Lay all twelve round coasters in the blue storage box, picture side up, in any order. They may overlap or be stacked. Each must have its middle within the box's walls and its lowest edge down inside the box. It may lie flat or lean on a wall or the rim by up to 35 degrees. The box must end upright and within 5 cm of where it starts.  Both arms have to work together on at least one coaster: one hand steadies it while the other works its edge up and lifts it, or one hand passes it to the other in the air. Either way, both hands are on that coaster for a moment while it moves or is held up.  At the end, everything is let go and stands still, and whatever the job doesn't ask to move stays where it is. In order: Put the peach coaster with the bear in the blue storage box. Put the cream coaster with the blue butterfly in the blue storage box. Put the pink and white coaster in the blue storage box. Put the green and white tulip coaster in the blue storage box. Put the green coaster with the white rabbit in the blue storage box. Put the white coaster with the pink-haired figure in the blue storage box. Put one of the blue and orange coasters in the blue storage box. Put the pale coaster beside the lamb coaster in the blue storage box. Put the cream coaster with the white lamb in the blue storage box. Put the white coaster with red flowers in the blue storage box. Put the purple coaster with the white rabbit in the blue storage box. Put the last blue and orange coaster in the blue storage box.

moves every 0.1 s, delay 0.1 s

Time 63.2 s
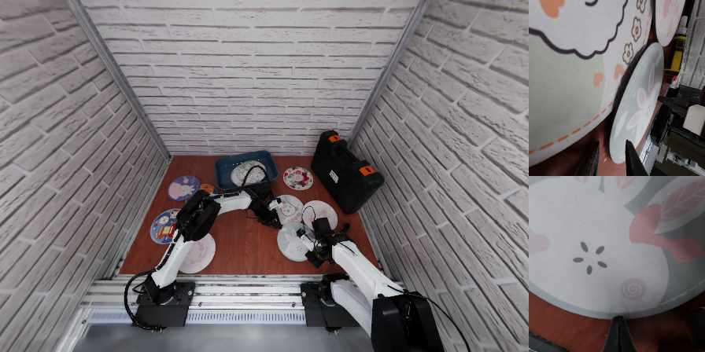C551 R556700296494600506578501563000 L522699327569561461552421467025

R500505501 L514506488500499504500
R500505501 L515504489500499504500
R500505500 L511498492499499503500
R500506499 L508492493499499502500
R500504501 L508483494497499498500
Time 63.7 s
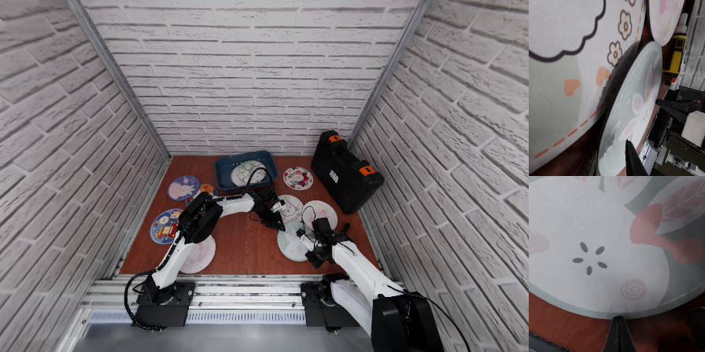C551 R556700296494600506578501563000 L525699324568562461553421467025

R499502502 L508474494495499495500
R499502502 L510465493494500491500
R499501503 L512456492493501487500
R499501503 L511457494495501488500
R499501503 L510459496497501489500
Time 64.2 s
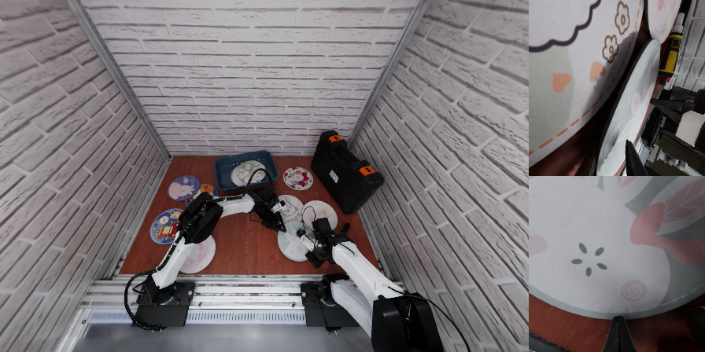C551 R556700296494600507578501563000 L526698322570558459552419473025

R499501503 L509462498500501491500
R499501503 L508463499501501492500
R499501503 L507465499501500492500
R499500503 L507465499501500492500
R499500504 L507468500502501493500
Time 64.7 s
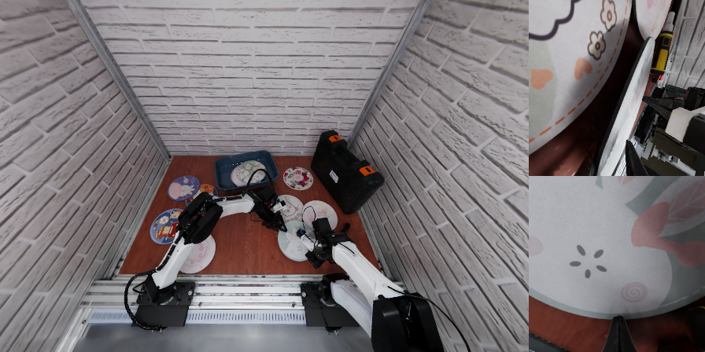C551 R556700296494600507578501563000 L527696322572555457550417476025

R499500504 L506477501502501495500
R499500504 L504490500
R499499504 L503498500
R500499504 L502500500
R500499503 L502500500
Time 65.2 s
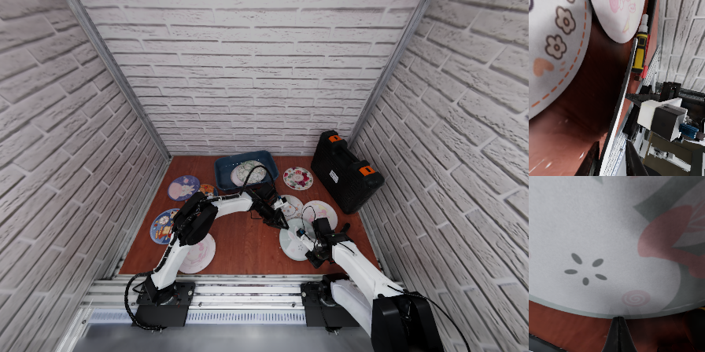C551 R556701296494600507578501563000 L528688322575551457544414475025

R500500503
R499500502 L501502500
R499500502 L500503500
R499500502 L499503501
R500500502 L499504501
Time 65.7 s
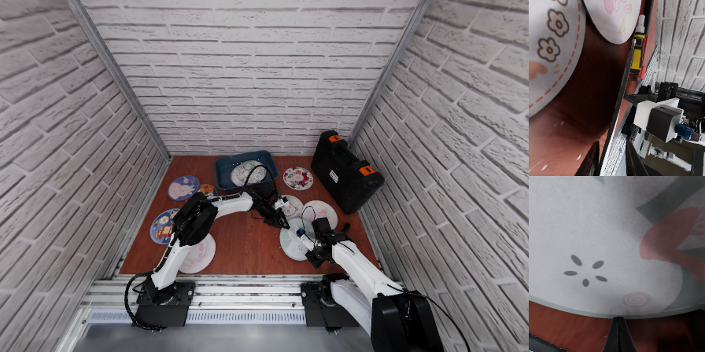C551 R556701296494600506578501563000 L529687322575551457543414474025

L499504501
L499504501
L499504500
L499504501
L499503501
R504488503 L496495507499500499475
R508476505 L494488513497500497475
R512467508 L490480518497500496490
R512464508501499501500 L482483520497498499500
R507471505500500502500 L477474522497496500500
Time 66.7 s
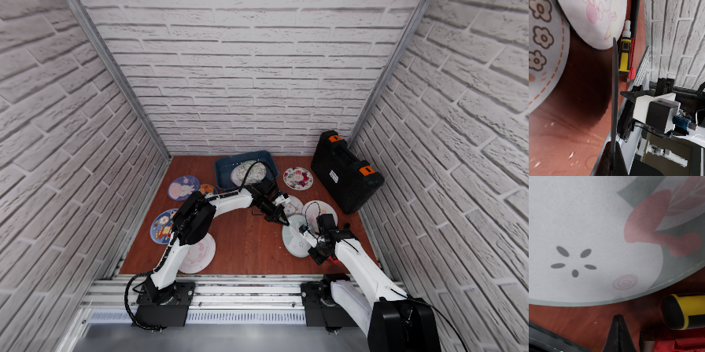C551 R559695299495599509579499561000 L529681325577548457540412474002

R501479504500500502500 L476462522498495500500
R497487500 L474446528500490501499
R496492499 L472433533504486501499
R495493501 L468427540506479502499
R494492503500501503500 L464430544506475504499
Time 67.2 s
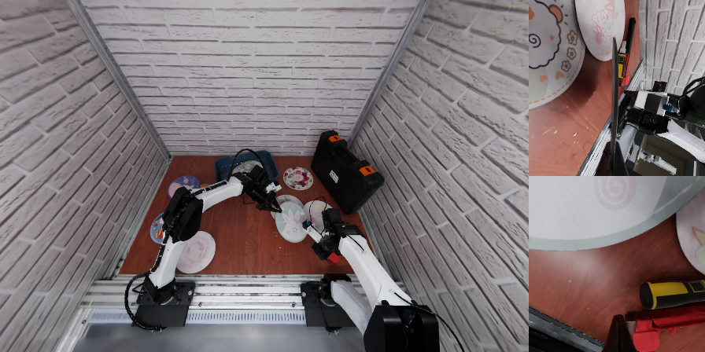C551 R561690301495599509579498561000 L520668336580550466545413479002

R485491517503505505500 L461437545505471505499
R476489530507509507500 L459443544504469506499
R459490544510514510500 L456450544502467505498
R448489553513518513500 L454453545502466504498
R436490555513522517500 L453465551501464503498
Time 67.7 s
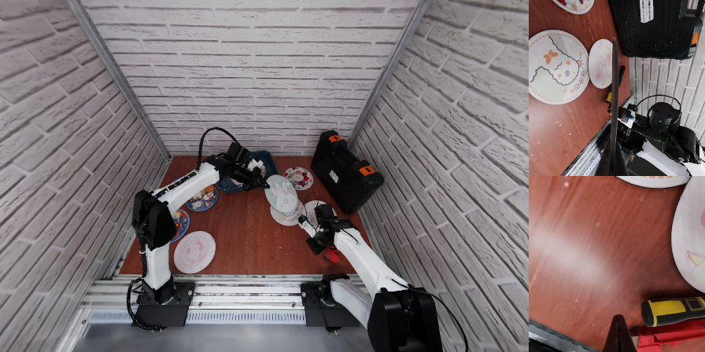C551 R554689308493599512582499557000 L505645353583555499555417490002

R430489554513524521500 L453476558500463503498
R423488547511524524500 L452489565498461501498
R419486542509524526500 L451496569498460500498
R414484533507522527500 L448499570499460499498
R412483527505521528500 L446503570499460498498
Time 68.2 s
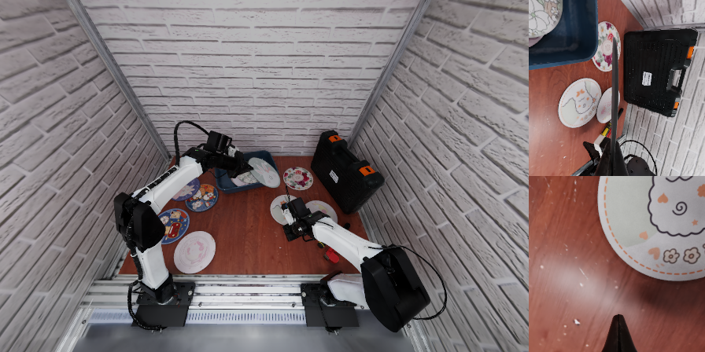C551 R529690322479595524591510540000 L487640373574560532557420519002

R411482518502520529500 L449511565500463497498
R410482512499519530500 L453519562500465497498
R410482503496518530500 L465535551500473497498
R410481496494517531500 L475549542499479498498
R412481488492515530500 L486561532499487498498
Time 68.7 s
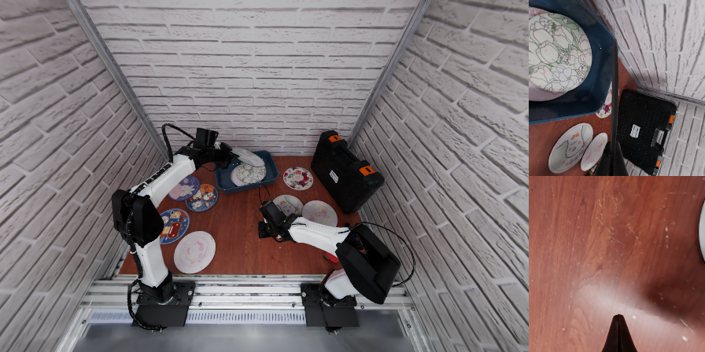C551 R501690323461588528591532524000 L471641391558559556545419538002

R414480482490514530500 L493563528501491499498
R418480477488512529500 L497561524503494499498
R422480473487511528500 L498556523505495499498
R435480476488509524500 L498545521505496499498
R446481480489508521500 L498536518505496499498
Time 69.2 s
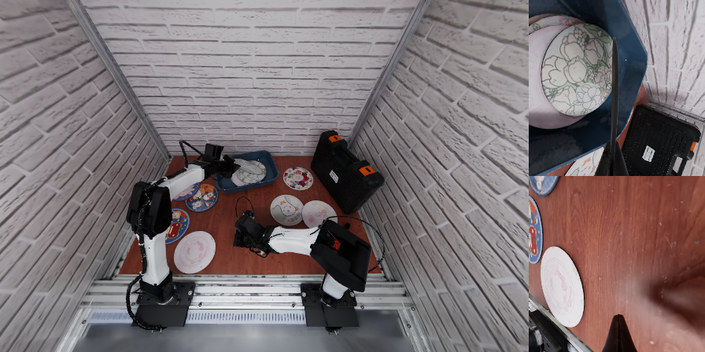C551 R470691311441578522580559505000 L470668398553562558541421546002

R463481492493506516500 L497521514505496499498
R475482499497505512500 L495511511505496499498
R483483503499503509500 L495507509504497499498
R486484503500501507500 L495508507502497499498
R487485502501500506500 L495510505501497500498
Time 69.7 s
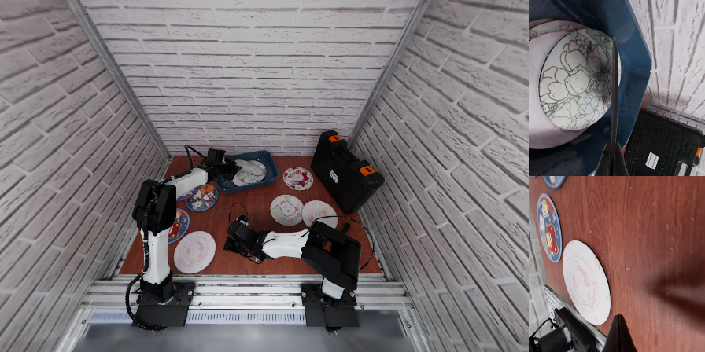C551 R462690307434573520573568495000 L471672400554559560540419543002

R487486502501500506500 L494511504500497500498
R489488501501500505500 L494511504
R493492500501500503500 L495509503
R497496499 L496505502
hold
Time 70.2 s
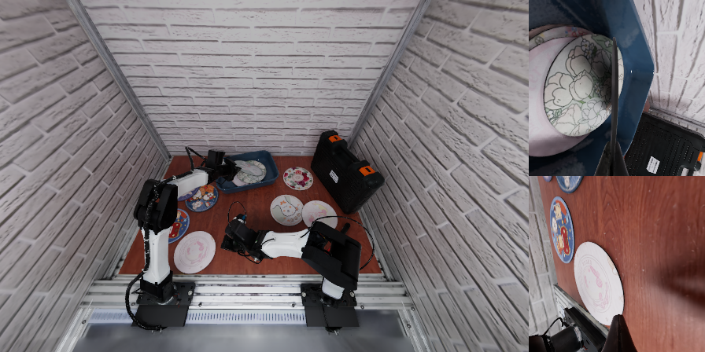C551 R459687307431569521570571495000 L470675401553558562539419544002

hold
hold
hold
R499500500500499501526 L500500500499500501524
R497501499499498501526 L500501500497500503524
R496502498499498501519 L498510497495500505518
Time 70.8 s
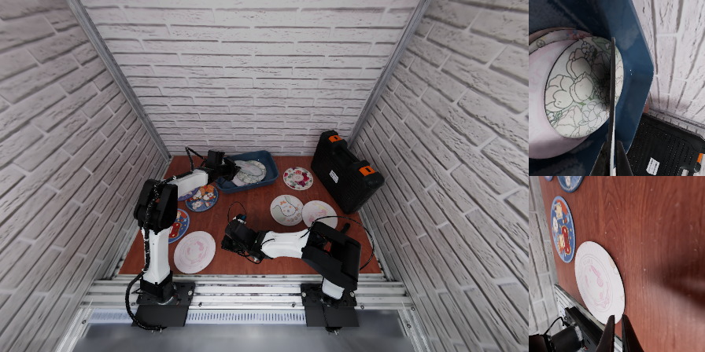C551 R459686307431569521570571495007 L469675402552558562539419544007

R496503498 L496517495493500507500
R496505498498498500500 L495525492490501509500
R497506498498497500500 L494529491488501511500
R497506497498497501500 L495524491487502512500
R497506497498497501500 L495518490486502513500
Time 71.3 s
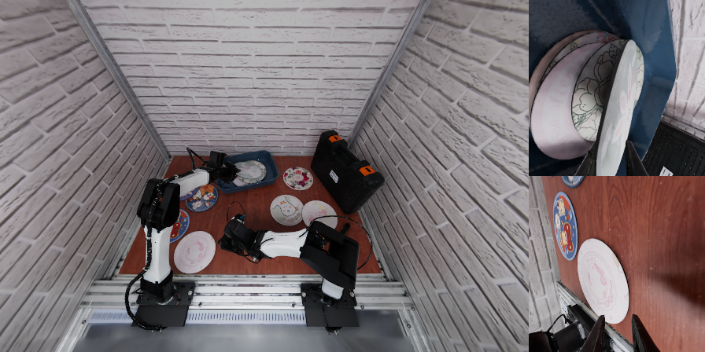C551 R457686307429568518569573496026 L467683400546568557544427552024

R497507498498498500500 L493503487487502512500
R497507498498498500500 L490492483487502512500
R497507499498498500500 L484480476489501509500
R497506499498497501500 L480469472491500507500
R497506499498497501500 L469464465491498506500
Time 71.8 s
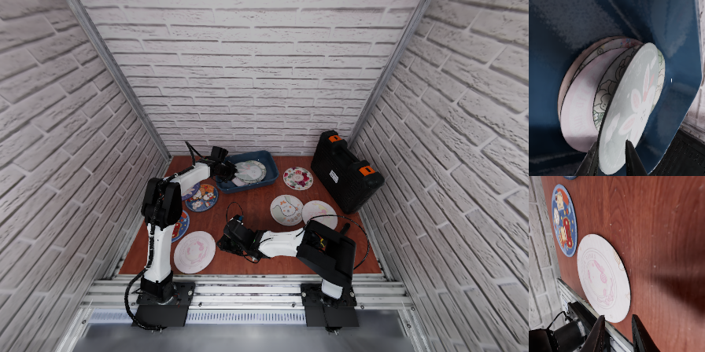C551 R456687306428568515568573496026 L463684397538580546551440561024

R497505499498497501500 L459454463493496505500
R497505499 L445460457492493505500
R497505500 L438473451490490506500
R498506500499498500500 L437488442487489506500
R498506500 L440495438485489506500
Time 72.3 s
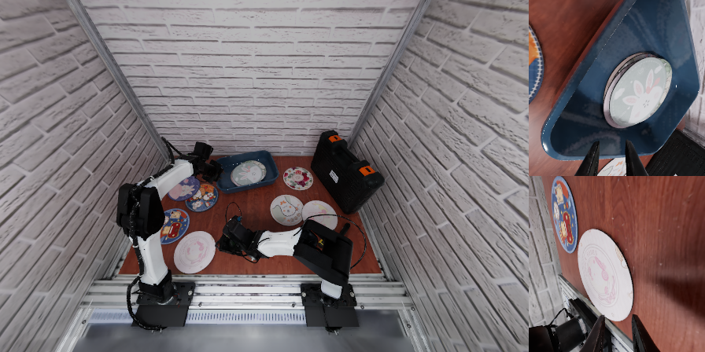C551 R454688305427567512567574496026 L446672385530586542547448572025

R498506499498497500500 L444496434485489506500
R497506499498497501500 L447495433486488505500
R497506499498497501500 L451497428486488505500
R498507499499497501500 L454499425485488504500
R498506500 L459502422485488503500
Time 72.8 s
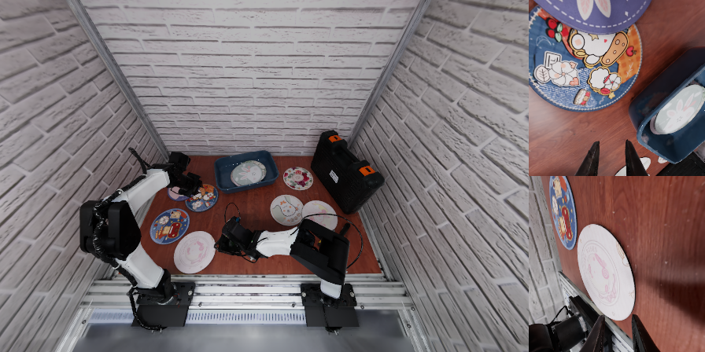C551 R453689304426566509566575496026 L423674362518593531536464586025

R498506500499498501500 L463504420484488503500
R498506500499497500500 L468507416484488502500
R498506500498497500500 L473508415483488502500
R498506500498497500500 L478510413483487502500
R499507499499497500500 L483511413482487501500
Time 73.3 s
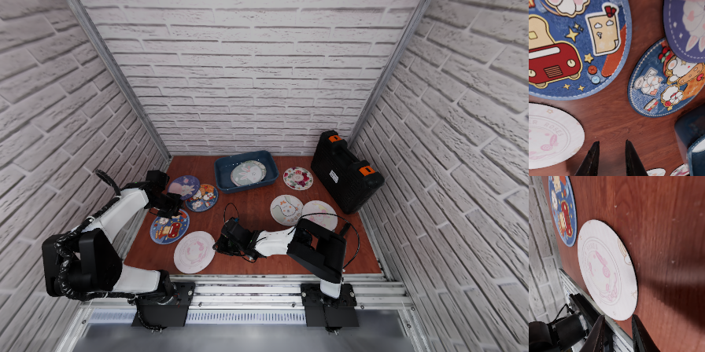C551 R452690303424565506565576497026 L408677334511597519520479596025

R499507499 L489516417482488500500
R499507500499497500500 L493520422483489500500
R499506500 L498529437485492500500
R499506500499497501500 L501534451488494500500
R499506500 L502532469492497500500
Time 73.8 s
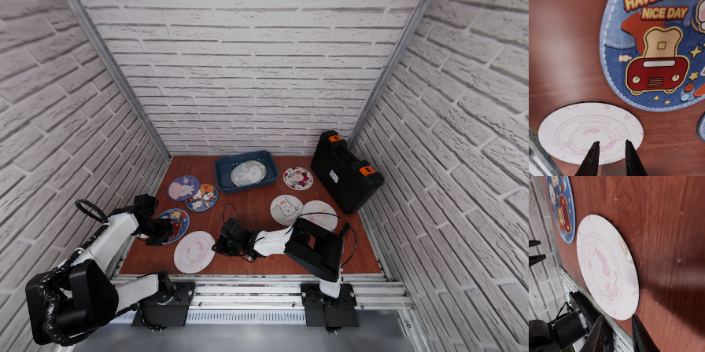C551 R451691302424565503565576497026 L404686308510599504505496600025

R500506501 L500527482496498500500
R501506501 L499514492
R501505501 L499506495
R501505502 L501501495
R501505501 L502500492497500500500
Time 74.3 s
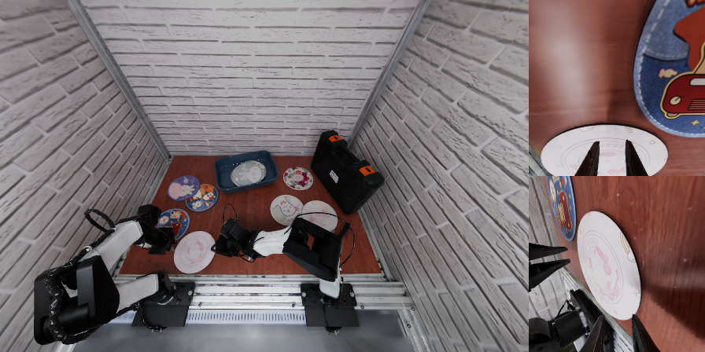C551 R450691302423564502564577497026 L404695303510600502503498600025

R501503501 L502500489496500500500
R501501501 L503500488495500499500
R501500502 L503500488495500499500
L502499490496500499500
L502499493
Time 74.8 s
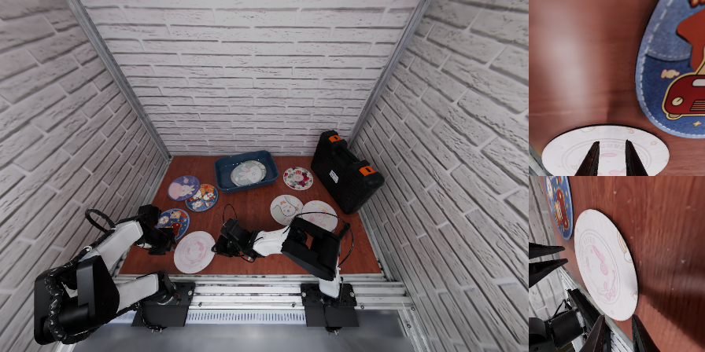C551 R450692301423564501564577498026 L404695303510600501503499600025

L501499496
hold
hold
hold
hold
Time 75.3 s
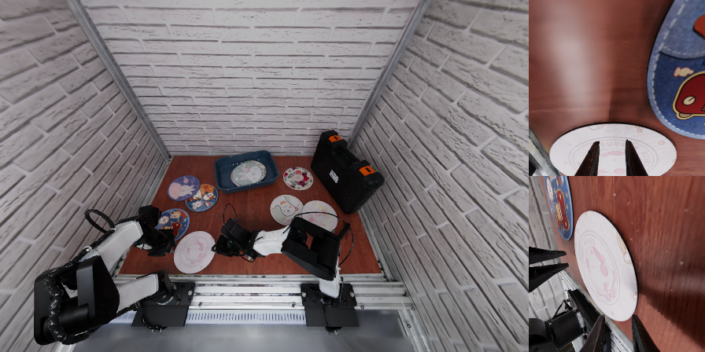C551 R450692302423564501564577498026 L404695301510599498503501600025

hold
hold
R502508500499500500500 L500506500500500500475
R503515500 L500512500500500500475
R503520500 L499515500501500500490
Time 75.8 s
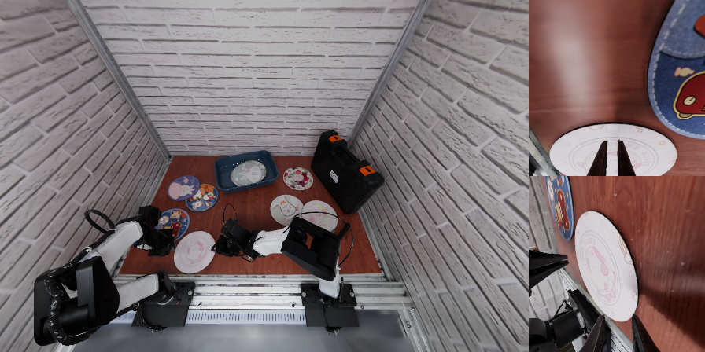C551 R450692302423564501564577498026 L404695300510599498503502600005

R504522499 L499515503
R504520498 L498512505
R503517498 L498510506
R503513498 L498510505
R505513497 L499512504
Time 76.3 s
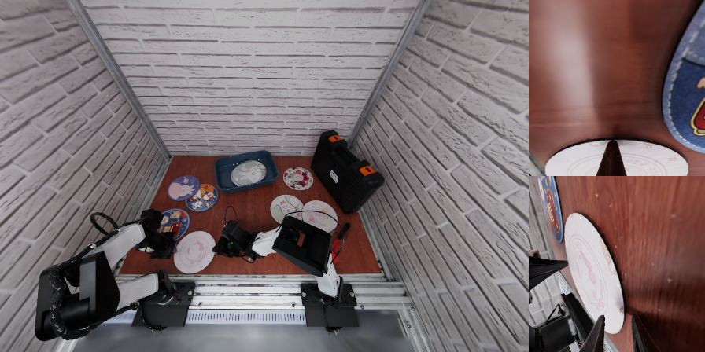C551 R449698303422563501563578499026 L404700300510599498502502600000

R508513497498500497500 L499509503
R509513497498500496500 L499508503
R509514496498500496500 L499507502
R509514496498500496500 L499507502
R507513496498500496500 L499507502
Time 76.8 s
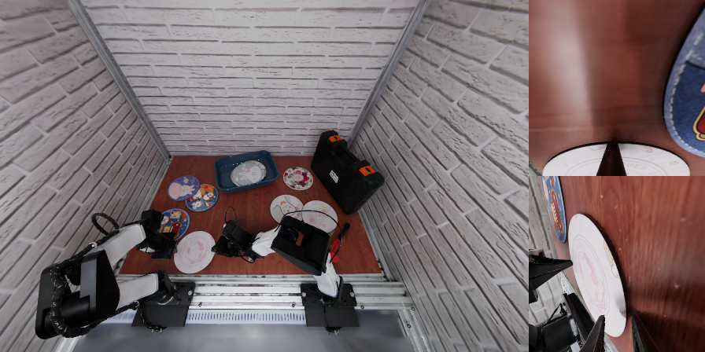C551 R449698303421561501561579499026 L404701300510599498502501600000

R505513496498500495500 L499507502
R502513497498500495500 L499506502
R499513497498500495500 L499506501
R496513497498500495500 L499506502
R494512496498501495500 L499506502
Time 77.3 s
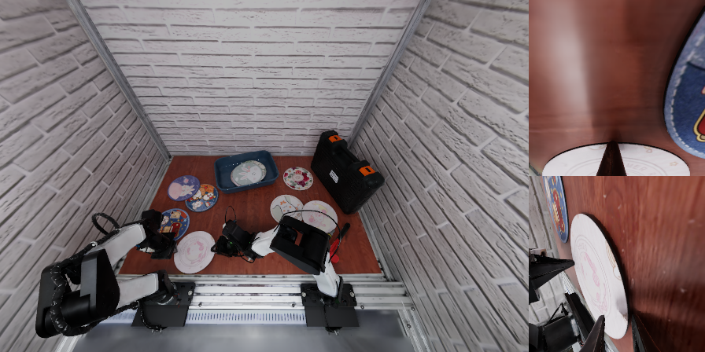C551 R448698303420560501560580499026 L404701300510599498502502600000

R494511497498501494500 L499506502
R492510496498501494500 L499506502
R490509496498501494500 L500505501
R488508495498501494500 L500505501
R492501494498501496500 L500507501
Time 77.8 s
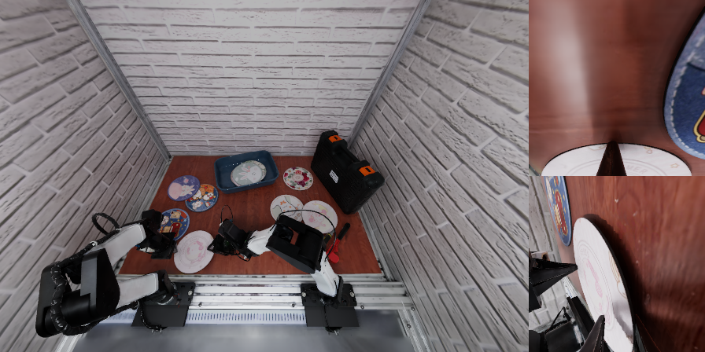C551 R443698304420560500560580499026 L404701300510599498502502600000

R496495494498501497500 L500508501
R498486494498501501500 L500506501
R496477494499501505500 L500504501
R494468494499501509500 L500503501
R491459495500501513500 L500502502
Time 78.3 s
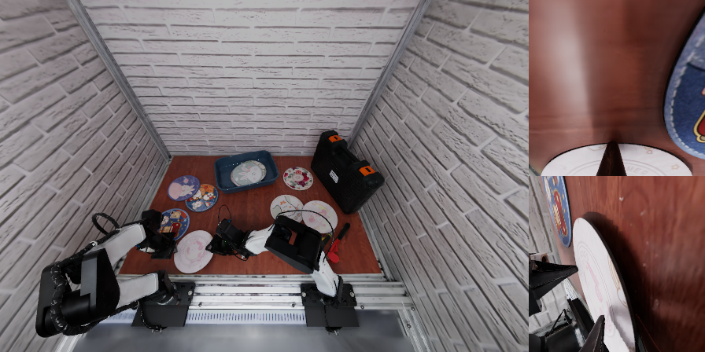C551 R442698304421561500561579498026 L404701300510599498502502600000

R489460496501500513500 L500502502
R488464497501500511500 L499502502
R489467496501499510500 L499502503
R489468497501499510500 L499502503
R489468497502499510500 L499502503
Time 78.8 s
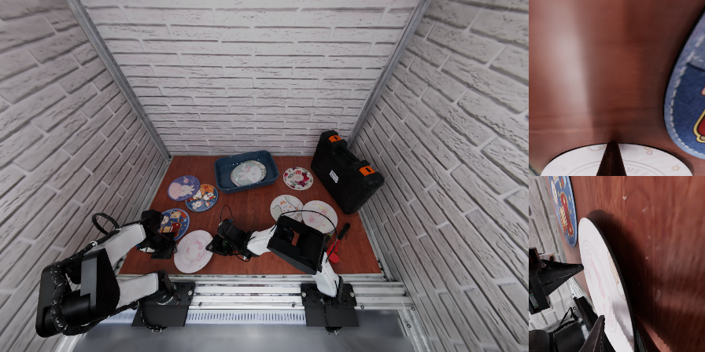C551 R443696304419558501558581495026 L404701300510599498502502600000

R489468496502499509500 L499502503
R489470497502499508500 L499502503
R490477497502498507500 L499502503
R493487498501499505500 L500503502
R496496500 L500503502
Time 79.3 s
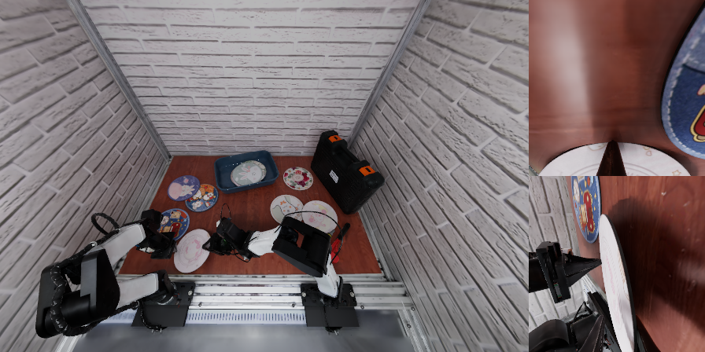C551 R440688303415552501552585497026 L404701300510599499502501600000

L500503502
R500503501 L501503502
R500503501 L501503502
R500503501 L500503502
R500503501 L500503502
R500503501 L500503502
R500503501 L501503502
R500503501 L501503502
R500503501 L500503502
R500503501 L500503502
R501504501 L500503502
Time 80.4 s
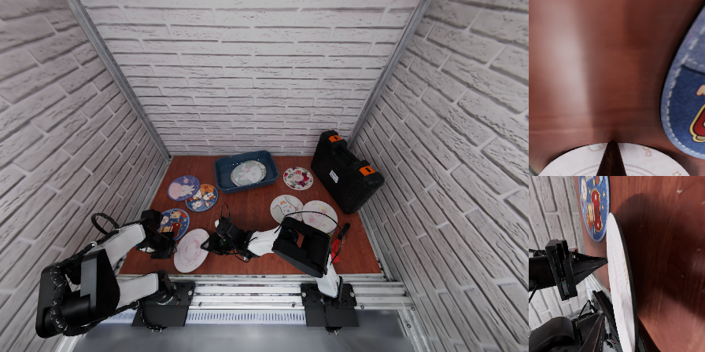C551 R439686303413550501550586497026 L404701300510600499502501600000

R501504501 L501503502
R502505500 L501503502
R502505500 L501503502
R500499502500500500474 L500501502
R498492504500500502474 L499499502
R497489504500500503490 L496494502
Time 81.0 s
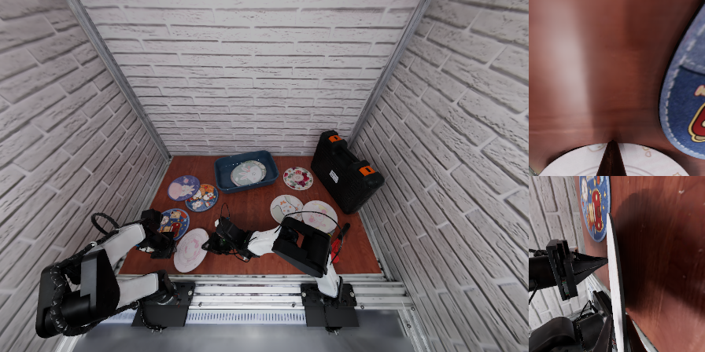C551 R439685303413549501549587498007 L404701300509600499501501600000

R502497503499500501500 L494488501
R506495503 L484479502
R508492504499501501500 L474470504
R512482507 L469465507502505500500
R516471509499502501499 L470465505501509500500
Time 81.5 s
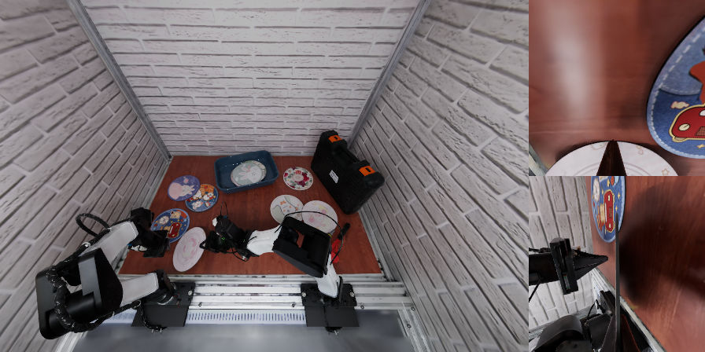C551 R437683303411546500546589499002 L397696301509600500498500600000

R518457521500504502499 L479470505500514499500
R518449531500506502499 L485474506499516499500
R517449545500508501499 L491476509500519500500
R515449554500510500499 L492476512501520501500
R518450558501511499499 L491475515502521502500
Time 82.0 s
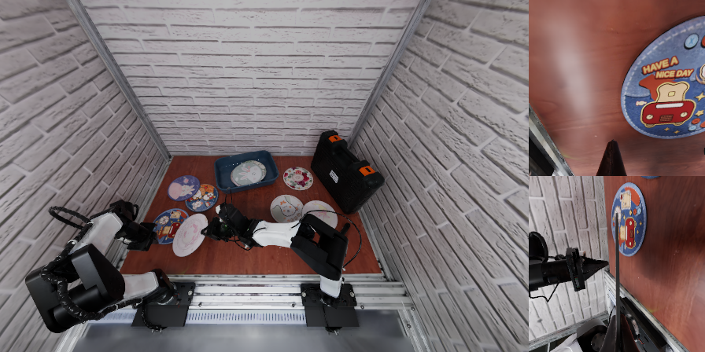C551 R441667315410543508543590496003 L388685305508600502511497599000

R522452557501511499499 L491475517502522502500
R528452555501511498499 L491475518502523503500
R532451553501511498499 L491475519502524503500
R536453552501511498499 L492477520502525503500
R538455551501512498499 L492478521502525502500
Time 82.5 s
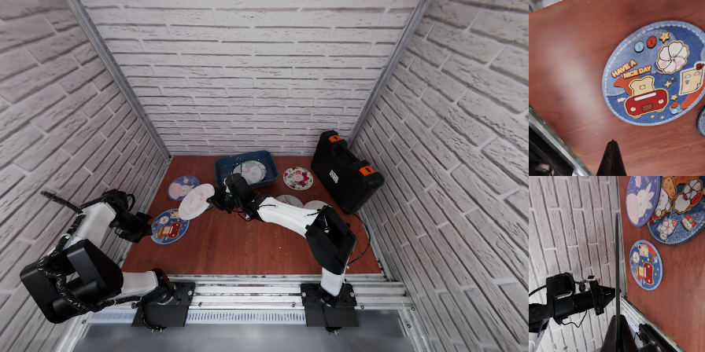C551 R447647340412541525540591490003 L384677312505600504535494594000

R539468553500512496499 L492483523501525502500
R539480555498512495499 L491486525501526502500
R540498560496513493499 L490492528500526501500
R540519565493513491499 L489496529500526501500
R542537565491513489499 L488502532499525500500
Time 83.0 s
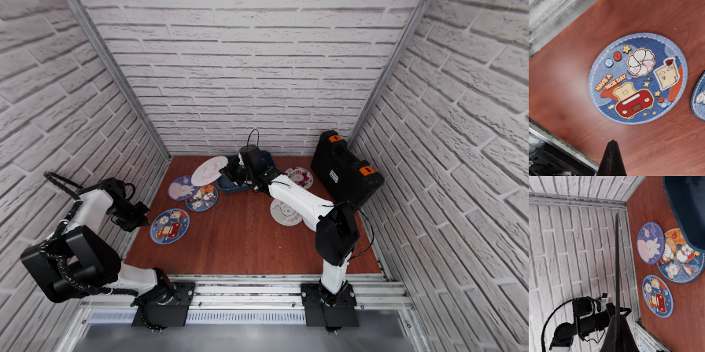C551 R460631364418540541537592486003 L379673320504600504560495580000

R544541563490513490499 L488506533499525500500
R547538559491512491499 L488511535499525500500
R549532557492512492499 L488514535499525499500
R547534550493511493499 L489517535499525499500
R543539544493510494499 L489520535500524499500
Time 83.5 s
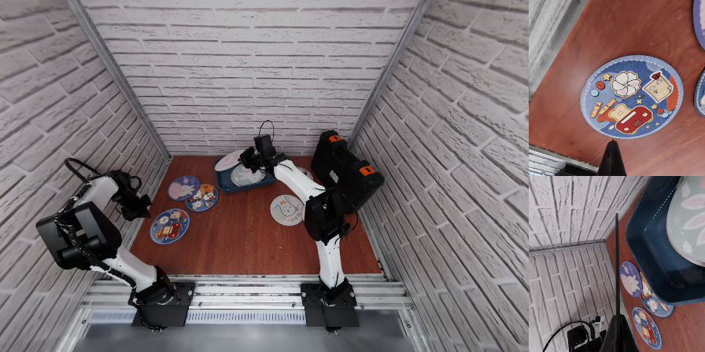C551 R474642388428550549541587471003 L375677330506600498578496563000

R531551531494507494499 L491522532500522499500
R520558524495504495499 L492524530501520499500
R510561517497502497499 L493525526501517499500
R505562515 L494526524502515500500
R503555510 L496521520502512500500
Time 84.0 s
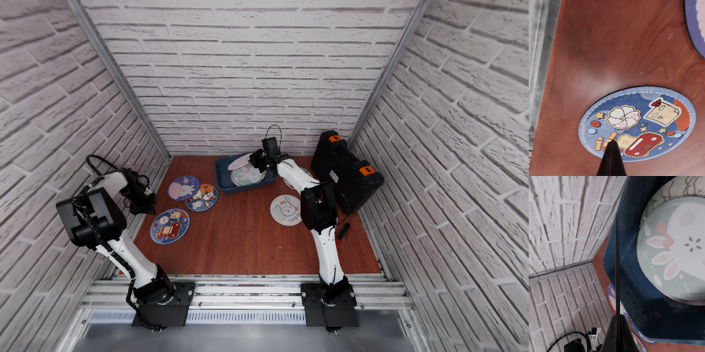C551 R484660402436557552542582461003 L371689340509599492591495542000

R503546509 L497517518503510500500
R504527507 L498508516504507501500
R505513506 L498503514504505501500
R506507504 L499500512503503501500
R507508502 L500500510502503500500
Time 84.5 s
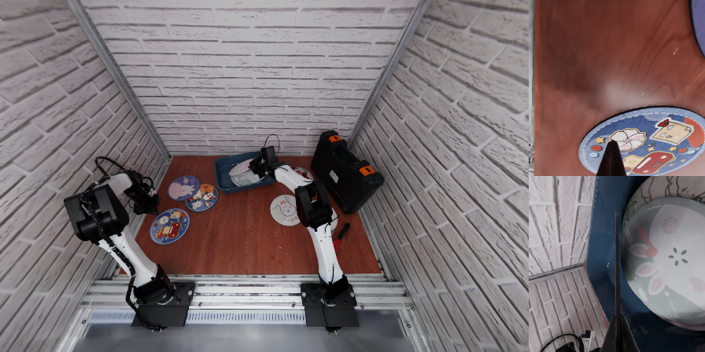C551 R483672404437557552542582461003 L370695342508599492594495535000

R507510501 L501500509502502500500
R507510500 L501500510502502500500
R506507501 L501500508
R504505500 L500500506
R501503500 L500500502
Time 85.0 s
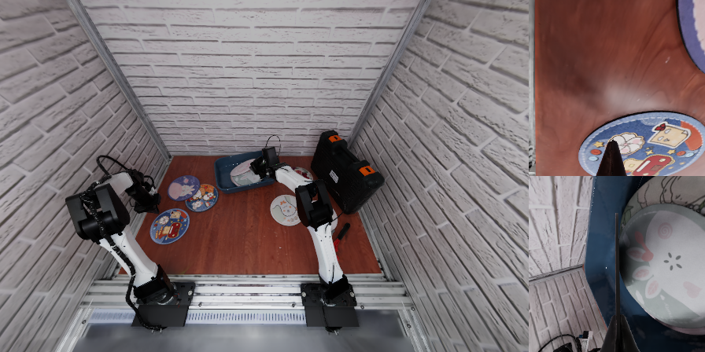C551 R485674405437557553542582461003 L370695344507599493594495533000

R499502499
R498501499
R499501499
R499501499
R498501499
R499501499
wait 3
R499501499498500498525
R499502500497500497525
R502509498495500494518
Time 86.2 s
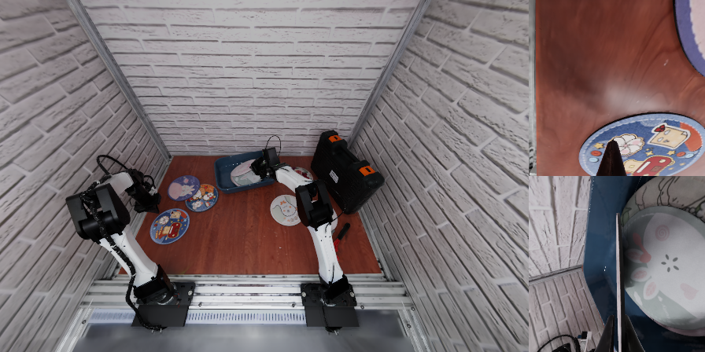C551 R485675405437558553542582461017 L369695344507600493594495533000

R506513497494500492500
R509520494492501489500
R511525493490501487500
R512522493489501485500
R512518492488501484500
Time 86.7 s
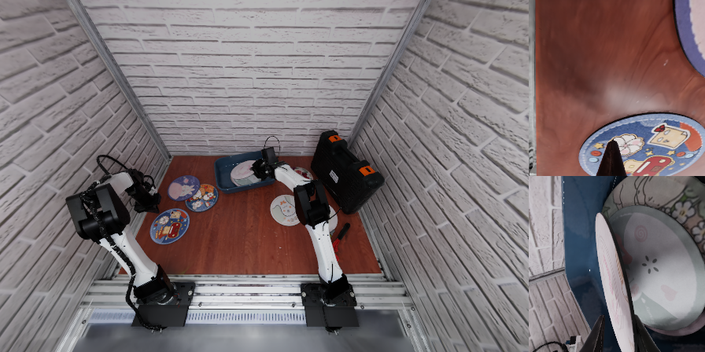C551 R487681404442567547549574455026 L370695345507600493594495533000

R512506489488501485500
R513497484489501486500
R507488476492500489500
R501484470494499491500
R483480464497497495500
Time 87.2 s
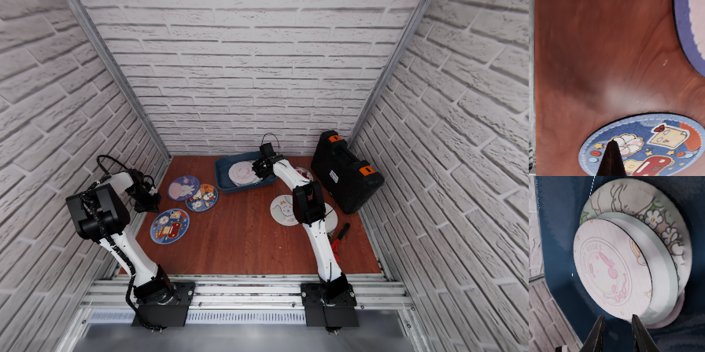C551 R490682402452578540558563448026 L370695345507600493594495533000

R467469463501496498500
R452461463506495501500
R444459463508495503500
R443461463508496504500
R444462464508497505500
